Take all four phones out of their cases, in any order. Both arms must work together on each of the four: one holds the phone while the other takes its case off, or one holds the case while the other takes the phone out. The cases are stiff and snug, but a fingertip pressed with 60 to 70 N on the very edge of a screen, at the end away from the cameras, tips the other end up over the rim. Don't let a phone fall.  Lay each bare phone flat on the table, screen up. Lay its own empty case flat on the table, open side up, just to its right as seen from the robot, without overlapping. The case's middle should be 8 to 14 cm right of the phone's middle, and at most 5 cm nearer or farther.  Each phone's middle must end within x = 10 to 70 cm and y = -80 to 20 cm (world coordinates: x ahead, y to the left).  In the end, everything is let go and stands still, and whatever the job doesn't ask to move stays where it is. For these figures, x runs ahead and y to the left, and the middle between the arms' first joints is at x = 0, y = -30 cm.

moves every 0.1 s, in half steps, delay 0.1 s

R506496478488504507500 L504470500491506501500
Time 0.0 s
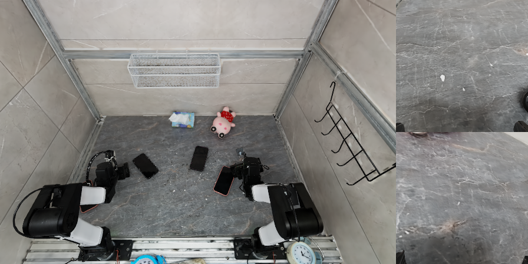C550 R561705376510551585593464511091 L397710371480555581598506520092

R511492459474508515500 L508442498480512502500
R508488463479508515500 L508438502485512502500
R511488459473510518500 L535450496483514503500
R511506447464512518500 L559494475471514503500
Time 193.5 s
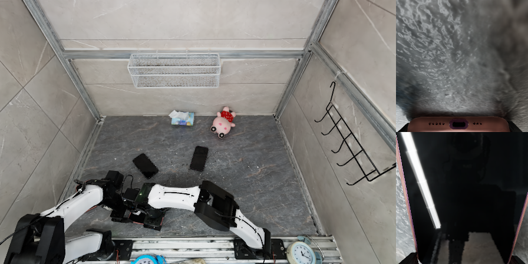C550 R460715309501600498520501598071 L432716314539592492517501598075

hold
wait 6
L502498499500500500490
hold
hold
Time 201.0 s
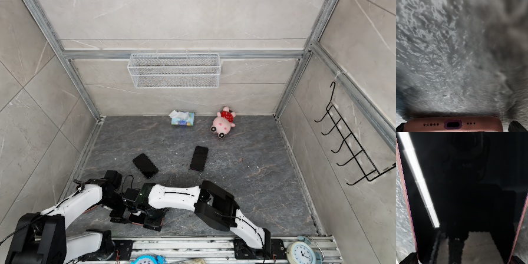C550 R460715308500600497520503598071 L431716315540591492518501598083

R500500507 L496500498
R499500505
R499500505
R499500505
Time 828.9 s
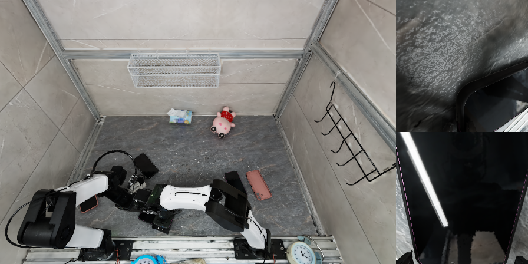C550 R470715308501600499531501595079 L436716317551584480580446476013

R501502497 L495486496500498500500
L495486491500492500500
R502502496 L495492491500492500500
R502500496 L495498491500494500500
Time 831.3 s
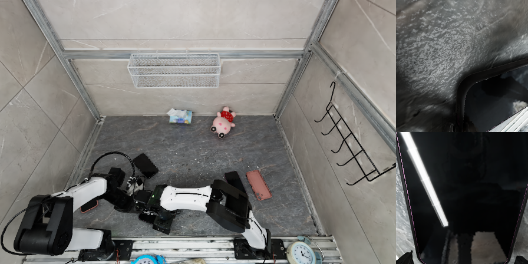C550 R470715307501600499531501595079 L436716316551584482582446480013

L507500508
L507500508
L507500508
L506500506
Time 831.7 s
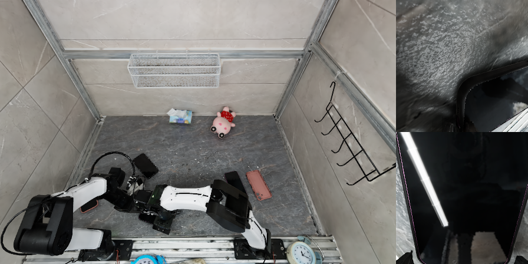C550 R470715307501600499531501595079 L436716316551584483582446479013

L503500505
hold
hold
hold
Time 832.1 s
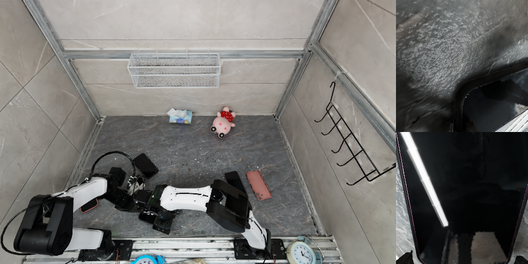C550 R470715307501600499531501595079 L437716317552584484581446478013

hold
L501502497497500499500
L501504497
L501504495496502500500
L501506495
L501508490494502501500
L500508488491502501500
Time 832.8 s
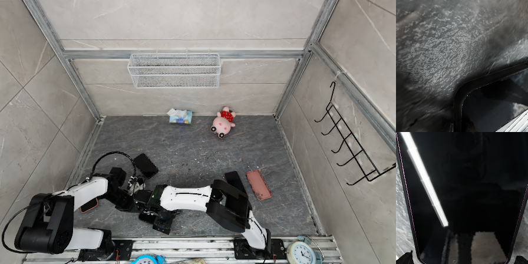C550 R470715307501600499531501595079 L437716316552584482581446479013

L501512481489502502500
L498514473488502503500
L498516476489502502500
L499518478492502502500
L496524481493504504500
L495530484497504506500
L495534487498504508500
L493538488501506509500
L491544493502506511500
L491544493503506510500
L490544494504506511500
L491542496506506510500
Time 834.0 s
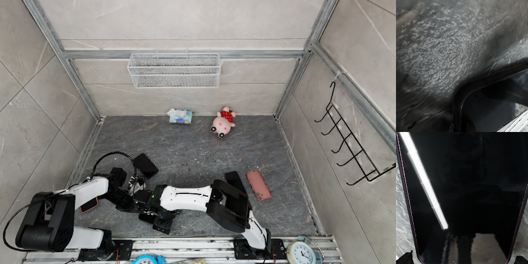C550 R470715307501600499531501595079 L437717316552583482581445479013

L490540499506506510500
L490540499506506510500
L490540499506506510500
L490540499504506511500
L490540499504506511500
L489540497504506511500
L490542494504506511500
R500500500500500500492 L490542494504506511500
R499500498500500500492 L491542496504506511500
R500500500500500500495 L489540497504506511500
L489540497504506511500
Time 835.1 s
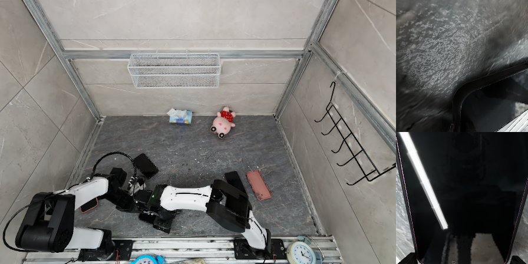C550 R471715307501600499531501595072 L438717316552583482581445479013

L489542497504506511500
L488542495504506511500
L488542495504506511500
L488542495504506511500
L488542495504506511500
L488542495504506511500
L489540497504506511500
L489540497504506511500
L488542495505506513500
L488542495503506512500
R499500498500500500507 L488542495503506512500
R499500498500500500507 L488542495503506512500
R499500498500500500505 L488542495503506512500
L488542495504506514500
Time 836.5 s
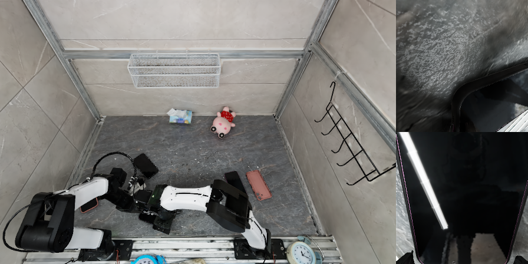C550 R470715307501600499531501595078 L438717316553583482580444479013

L488542495504506514500
L488542495504506514500
L488542495504506514500
L488542495504506514500
L488542495504506514500
L488542495504506514500
L488542495504506514500
L488542495504508514500
L488542495504508514500
L486542496504506514500
R501502502 L486542496504506514500
L487542494504508514500
R503502501 L488542495504508514500
R504502500 L486542496504506514500
R504502500 L485542495504506514500
R504502500 L486542496504506514500
L488542495504508514500
L487542494504508514500
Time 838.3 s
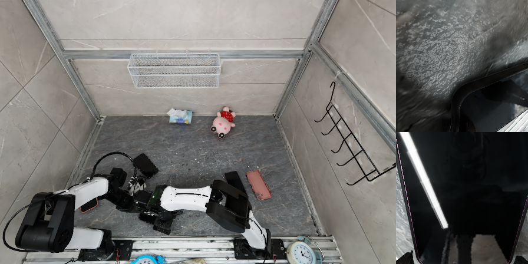C550 R471716307501600499531501595078 L438717316553583482580444479013

L486542496504506514500
R498496501 L486542496504506514500
R500496500 L486542496504506514500
R500496500 L486542496504506514500
R500496500 L485542495504508514500
L485542495504508514500
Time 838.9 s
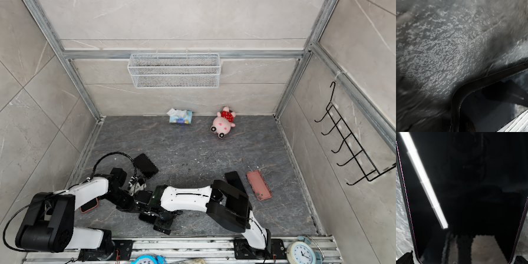C550 R471716307501600499531501595078 L438717316553583482580444479013

L486542496504506514500
L485542495504506514500
L485542495504506514500
R500500500500500500493 L485542495504506514500
R500500500500500500493 L485542495504506514500
L487542494504506514500
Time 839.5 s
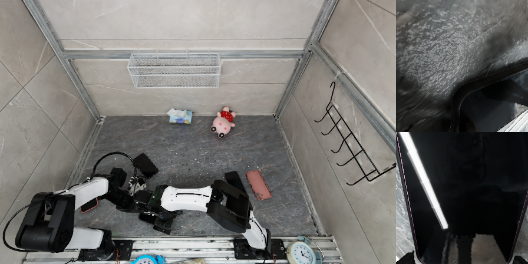C550 R471715307501600499531501595075 L438717316553583482580444479013

L485542495504506514500
L485542495504506514500
L485542495504506514500
L485542495504506514500
L485542495504506514500
L485542495504506514500
L485542495504506514500
L485542495504506514500
L485542495504506514500
L485542495504506514500
L485542495504506514500
L491550493504508511500
R500502500 L494552494506508510500
R500506500 L494552497507508512500
R500510500 L493552500507508512500
R500512500 L492554498507508512500
R500514500 L490556499510508513500
R500514500 L490554499510508513500
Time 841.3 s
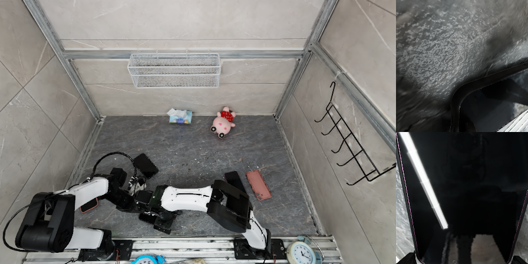C550 R471716307500600499531501595074 L438717316553583482580444479013

R500514500 L490554499508508514500
R500514500 L490554499508508514500
R500514500 L488554500508508514500
R500514500 L488552500508508514500
R500514500 L488552500508508514500
R500512500 L487552498508508514500
R500512500 L486552499508508514500
R500510500 L486550499508510514500
R500510500 L486550499508510514500
R500510500 L486550499508510514500
R500508500 L486550499508510514500
R500508500 L484550500508510514500
R500508500 L484548500508508514500
R500506500 L484548500508508514500
R500506500 L484548500509510516500
R500506500 L481548499509510516500
R500506500 L481546499509508516500
R500506500 L481550499509510516500
R500504500 L478552499509510516500
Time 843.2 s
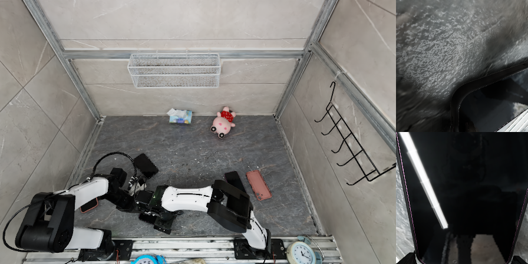C550 R471716307500600499531501595074 L438717316553583483580444478013

R500504500 L477556500510510517500
L476560498510510517500
L480566498509510520500
R500502500 L481574495509512520500
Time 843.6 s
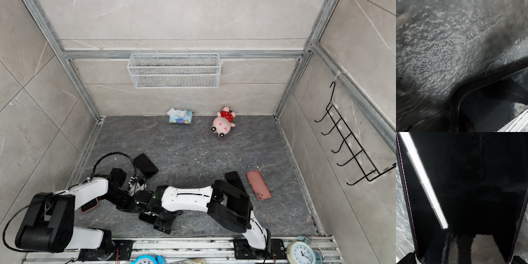C550 R471716307500600499531501595074 L438717316554582483579443478013

L481582495510512522500
L483590494510512522500
R500500500 L483590494510512522488
L483590494510512522488
L483590494510512522489
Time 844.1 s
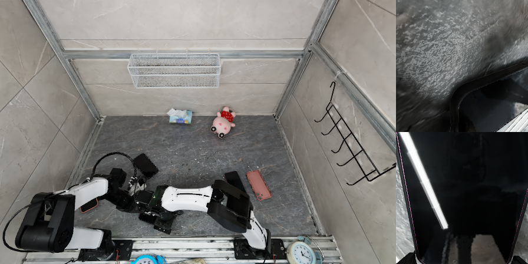C550 R471716307500600499531501595074 L438717316554582483579443477012

L483590494510512522489
L483588494510512522490
L483588494510512522490
L483588494510512522490
R498502501 L483588494510512522490
R498504501 L483588494510512522490
R497506502 L483588494510512522490
R498508501 L483588494510512522490
R500508500 L483588494510512522490
R500508500 L483588494510512522490
R500510500499500498489 L483588494510512522490
R500510500499500498489 L483588494510512522490
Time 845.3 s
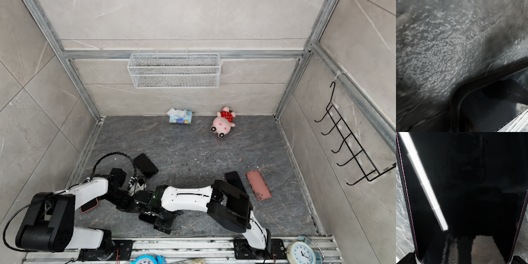C550 R471716307500600499531501595073 L438717316554582483579443477012

R500510500499500498490 L483588494510512522490
R498510501 L483588494510512522490
R498510501 L483588494510512522490
R500510500 L483588494510512522490
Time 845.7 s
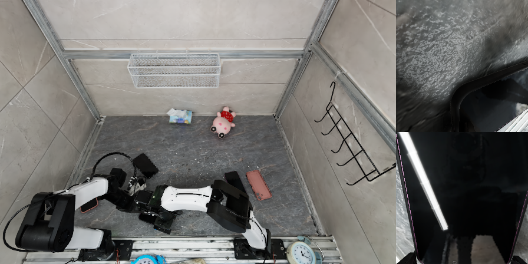C550 R471716307501600499531501595073 L438717316554582483579443477011

R500510500 L483588494510512522490
R500508500 L483588494510512522490
R500508500 L483588494511512523490
R499508498 L483588494511512523490
R499506498 L483588494510512522490
R500506500 L483588494510512522490
R498506501 L483588494511512523490
R500504500 L485580495510510522490
R499504498 L488572495508508518490
L489566497508508518490
R500502500 L491560496507508517490
L492556498506506515490
L495550499506506515490
L495546499505506513490
R499502498 L495542499505504513490
R499502498 L495542499505504513490
R500500500 L495542499505504513490
L495542499504506511490
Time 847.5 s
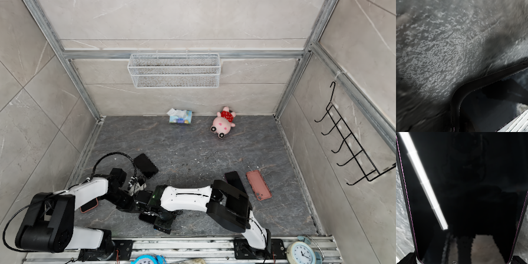C550 R471716307501600499531501595073 L438717316554583483580444477011

L495542499504506511490
L500500500500500500490
L500500500
L500502496
L497504495
L495502496
L495502496
L495500496
L495500496
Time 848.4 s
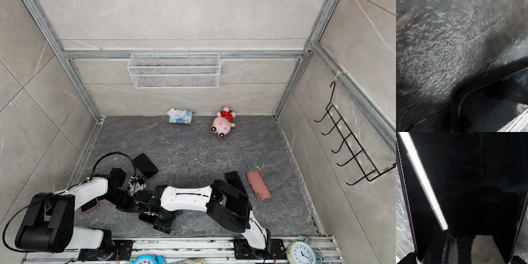C550 R471716307501600499531501595073 L438717316554583483580444478010

L495500496
L497500495
L500504493
L500504493
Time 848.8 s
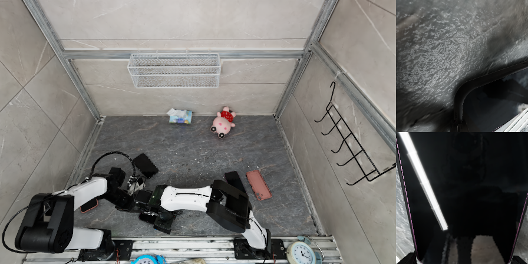C550 R471716307501600499531501595073 L437716317553583483580444478002

L501504495
L501504495
L501504495
L501504495
R500500500500500500514 L501504495
R500500500500500500505 L501504495
R502498499 L500504493
R507490500 L501504495
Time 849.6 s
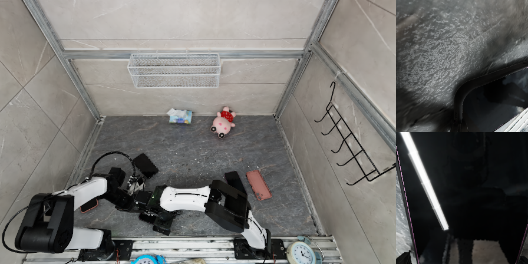C550 R471717307501600498531502595080 L437716317553583483580444478002

R507486500 L501504495
R508486502 L500504493
R508486502 L501504495
R508488502 L501504495
R507488500 L500504493
R505488501 L501504495
R501486502 L500504493
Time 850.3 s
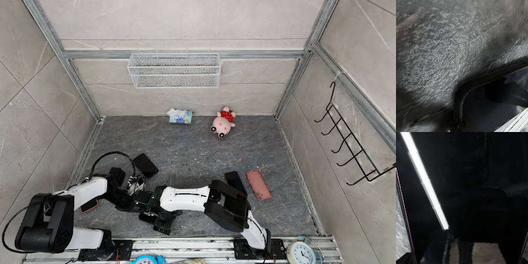C550 R471717307502600498531501595078 L437716317553583483580444478002

R499486503 L501504495
R499490503 L501504495
R500494500 L499504494
L499504494
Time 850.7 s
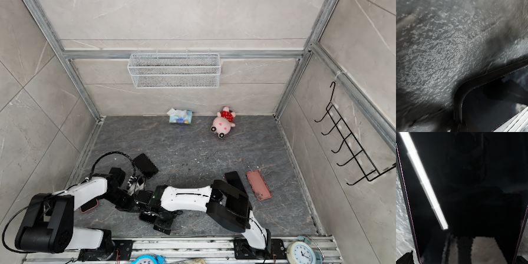C550 R471716307501600499531501595078 L437716317554583483580444478002

L499504494
R500496500500500500505 L500504493498500501514
R500492500500500500505 L500502493498502501512
R500494500 L500498493498500504509
R501496502 L499494498499498505500
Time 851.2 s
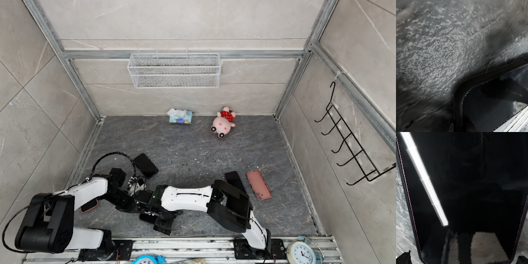C550 R472715307501600499531500595082 L438717316553583482580444477013

R501498502 L498494501499498505500
R503502501 L497494502
R503504501 L493494504
R503506498 L493494504
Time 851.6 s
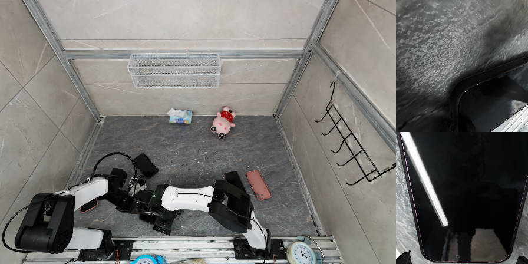C550 R472714307501600499531500595082 L438717315553583481580444478013

R503508498 L493494504
R503508498 L494496506
R502506499 L495496507
R500506500 L496496509
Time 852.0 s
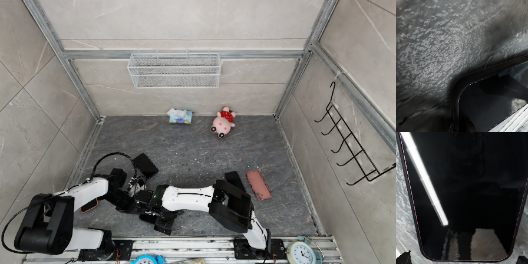C550 R472715307501600499531500595082 L438716315552583481581445479013

R498504501 L497498506
L500498504
hold
hold
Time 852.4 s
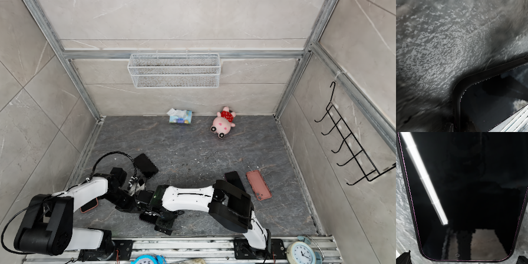C550 R472715307501600499530500595082 L437716315551584482581446478013

hold
R495502503 L500502500
R491502505 L499504498497500499500
R491502505 L501506497
R491504505 L500506496496500500500
R494504506 L501510490493502500500
R496504505 L502512487491502501500
R496504505 L501514478489502502500
R496504505 L500516472488502500500
R496506505 L500518477489502502500
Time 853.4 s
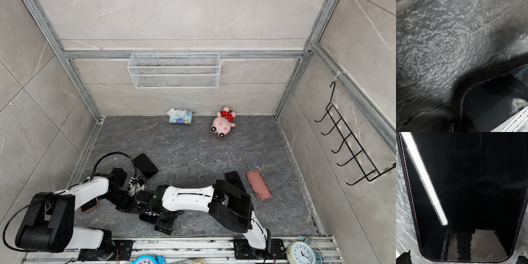C550 R472715307501600499530500595082 L437716315551584480581445479013

R496504505 L499520478492502502500
R496504505 L499524482495504503500
R498504504 L498530485498504504500
R498504504 L497536488499506505500
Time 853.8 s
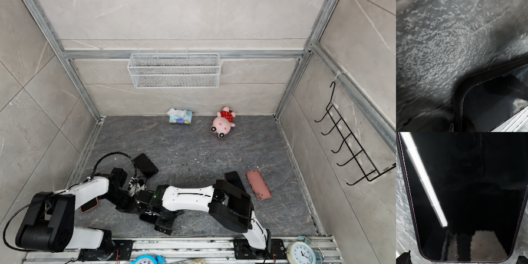C550 R472715307501600499530500595082 L437717315551584480581445480013

R497504502 L496540489501506506500
R497504502 L494544490502506508500
R497506499 L493548492505508509500
R502506499 L493546492503508510500
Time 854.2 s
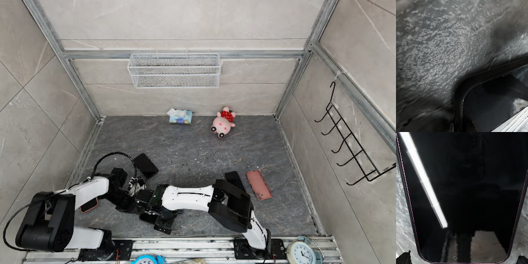C550 R472715307501600499530500595082 L437717315551583480581445480013

L493546492503506510500
L493546492505508509500
L493546492505508509500
L493546492505506509500
L493546492505506509500
L493546492503508510500
L493546492503508510500
L493546492503506510495
L493544492505506509495
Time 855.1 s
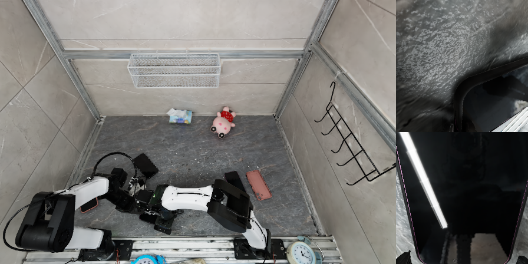C550 R472715308501600499530500595082 L438717315551583480581445480012

L491544493505508509500
L490546492504508511500
L490546492503506510500
L490546492503506510500
L490546492503508510500
L490546492503506510500
L490546492503506510500
L491544493505508509500
L490546492503508510500
L490546492503506510500
L491546493505506509500
L491544493505506509500
L490548492504508511500
L490552492504508511500
L489554493505508513500
L489556493505508513500
L489554493507508512500
L489554493507508512500
L488552495507508512500
L489552497507508512500
L488552495507508512500
L489554493507508512500
L489554493507508512500
L488552495507508512500
L489552497507508512500
L488552495507508512495
L489554493507508512495
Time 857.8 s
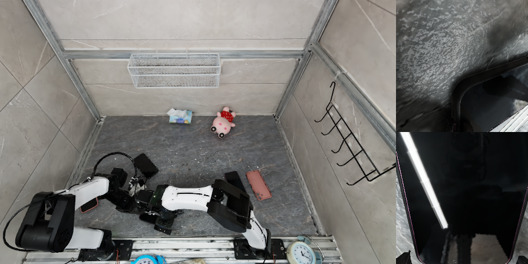C550 R472715307502600499530500595082 L438717315552583480581445480009

L489554493507508512495
L488552495507508512504
L489552497507508512500
L489552497507508512500
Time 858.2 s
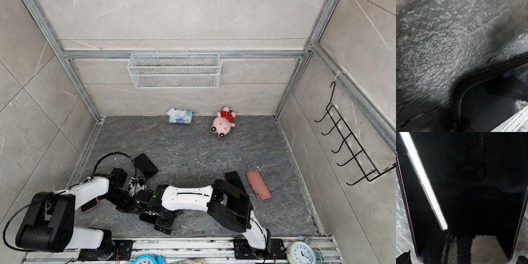C550 R472715307502600499530500595082 L438717315552583480581445479009

L489552493507508512500
L489554493507508512500
L490552494507508512500
L488552495507508512500
L488552495507508512500
L490552494507508512500
L490552494507508512500
L490552494507508512490
L490552494507508512493
L490552494507508512493
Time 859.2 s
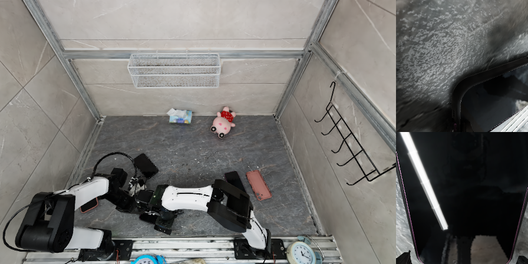C550 R472715307502600499530500595082 L438717315552583480581445479007

L490552494505508513493
L490552494505508513493
L489552493505508513493
L489554493505508513493
L489552493505508513493
L489552493505508513493
L489552493505508513493
L489552493505508513494
L489552493505508513494
L489554493505508513494
L489552493505508513494
L489552493505508513494
L489554493505508513494
L489554493505508513494
L489552493505508513494
L489552493505508513494
L489554493505508513494
L489554493505508513494
L489554493505508513494
L489554493505508513494
L489554493505508513494
L489554493505508513494
L489554493505508513494
R496498500 L489554493505508513494
R492496502 L489554493505508513494
R494496501 L489554493504508511494
R496498500 L489554493504508511494
R496498500 L489554493505508513494
R496498500 L489554493505508513495
R496498500 L489554493505508513495
R496498500 L489554493504508511495
R497498499 L489554493504508511495
R497498502 L489554493505508513495
R498498501 L489554493505508513495
L489554493504508511495
L489554493504508511495
L489554493504508511495
L489554493504508511495
L489554493504508511495
L489554493504508511495
L490554492504508511495
L490554492504508511495
L489554493504508511495
L489554493504508511495
L490554492504508511495
R494496501 L490554492504508511495
R490494503 L489554493504508511495
R494496501 L489554493504508511495
R502500499 L490554492504508511495
R508506498 L490554492504508511495
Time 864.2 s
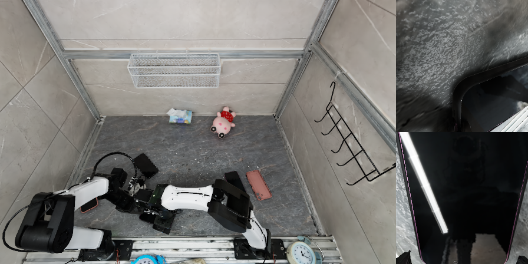C550 R471714308500600500530501595082 L438717315551583480581445479007

R508506498 L489554493504508511495
R508506498 L489554493504508511495
R510506497 L490554492504508511495
R511506498 L490554492504508511495
R508504498 L490554492504508511495
R506502499 L489554493504508511495
L490554492504508511495
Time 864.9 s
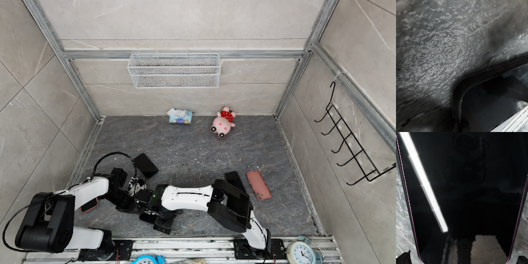C550 R471715308501600499530500595082 L438717315551583480581445479006

L490554492504508511495
L490554492504508511495
L490554492504508511495
L490554492504508511495
R496498500 L490554492504508511495
R492498502 L490554492504508511495
R496500500 L490554492504508511495
R500500500 L490554492504508511495
L490554492504508511495
L490554492504508511495
L490554492504508511496
L490554492504508511496
L490554492504508511496
L490554492504508511496
L490554492504508511496
L490554492504508511496
R498498501500500500482 L490554492504508511496
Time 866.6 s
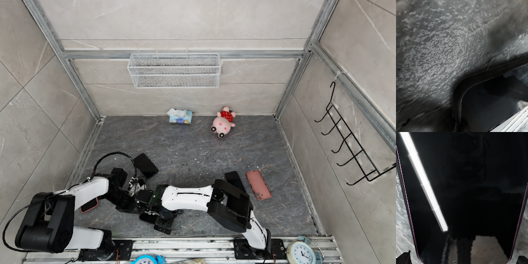C550 R472715307501600499530500595082 L438716315551583480581445479006

R498498501500500500482 L490554492504508511496
R498498501500500500490 L490554492504508511496
R498500501501500502492 L490554492504508511496
R498500501501500502493 L490554492504508511514
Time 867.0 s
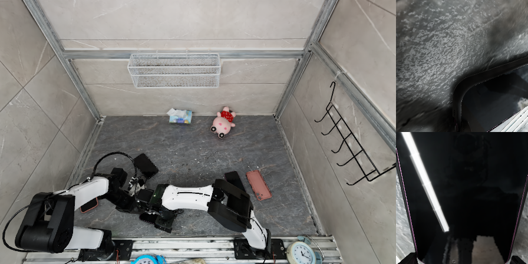C550 R472715308501600498531501595072 L438716315551583480581445479006

R498500501500500500493 L490554492504508511496
R500500500500500500494 L490554492504508511494
L488550491504508511495
L487556489503506512500
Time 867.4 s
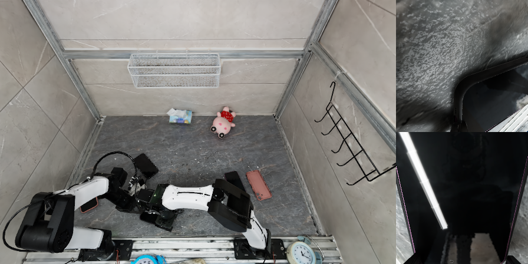C550 R472715308501600499531500595065 L438716315551583480581445478002

L489552493505506513500
L489552493504506511500
L489552493504506511500
L489552493504506511500
L488552491504506511500
L488552491504506511500
L489552493504506511500
L489552493504506511500
L489552493504506511500
L488552491504506511500
L491538493503504505500
L494524497500500500500
L494524494
R500500500500500500516 L494516494499502503514
R500500500500500500516 L496510493499502503512
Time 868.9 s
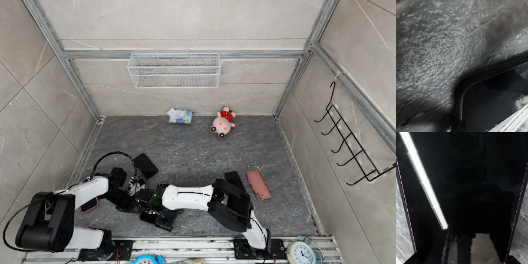C550 R472715308501600499531501595071 L437716315552583480581445478004

R500500500500500500509 L497502495499502503509
L500496493
L501494495
R497500499 L500488496500498500500
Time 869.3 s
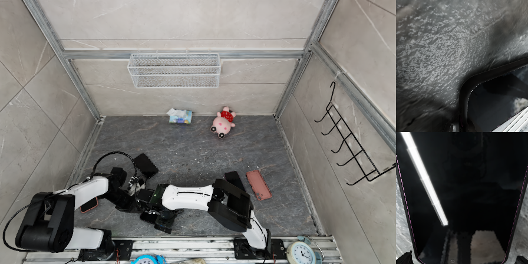C550 R472715308501600499531501595080 L437716315551584481581446478013

R496500498 L501484497504496500500
R496500498 L501488497
R499504498 L501496495
R499506498 L499506491
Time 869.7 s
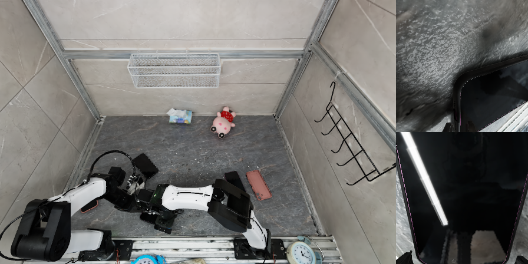C550 R472715308501600499530501595080 L437714316551584485581446477013

R500506500 L501508490
R502506499 L501508490
R503506498 L499508491
R503506498 L501508490
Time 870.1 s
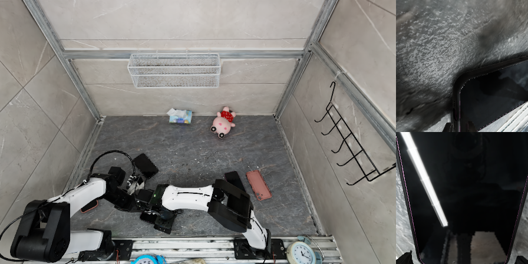C550 R472715308500600499530501595080 L437714316551584485581446478013

R503506498 L501508490
R503506498 L499508491
R502504499 L499508491
L500506493
hold
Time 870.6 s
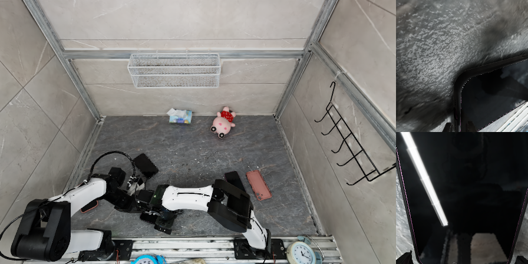C550 R472716307501600499531501595080 L437714315551584483582446479013

hold
hold
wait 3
R500502500500500500492
R500502500500500500492
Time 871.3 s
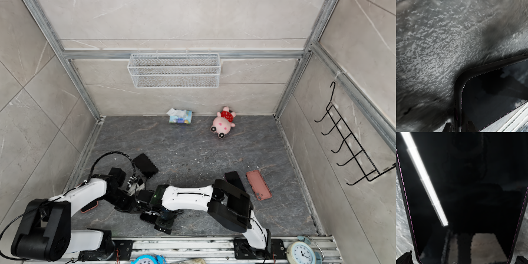C550 R472716307501600499531501595077 L437715315551584483581446478013

R500502500500500500495
hold
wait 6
R501502502500500500505 L501500506
R501502502500500500505 L504500511501500497500
